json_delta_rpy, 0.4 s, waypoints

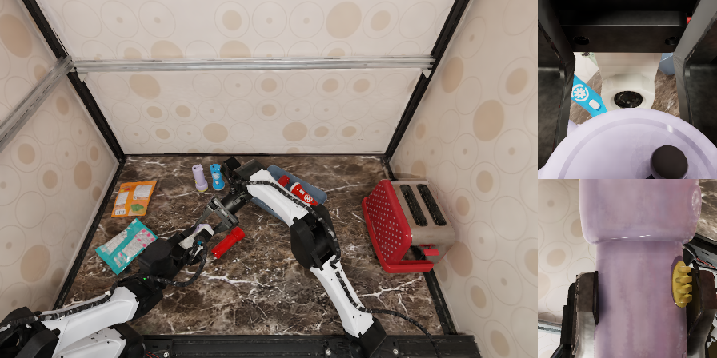R 283 125 179, -55 75 -38, -47 -65 -60, 40. L 299 141 144, 88 -41 -25, -47 -65 -60, 36. Camera -125 -51 885, 64 -1 -77, -2 -100 0

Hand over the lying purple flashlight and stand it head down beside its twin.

{"right": {"position": {"x": 0.2, "y": 0.9, "z": 1.0}, "rotation": {"roll": 0.6, "pitch": -0.1, "yaw": 0.0}, "grip": 0.58}, "left": {"position": {"x": -0.1, "y": 0.0, "z": -1.3}, "rotation": {"roll": 0.0, "pitch": 0.6, "yaw": 0.0}, "grip": 0.23}}
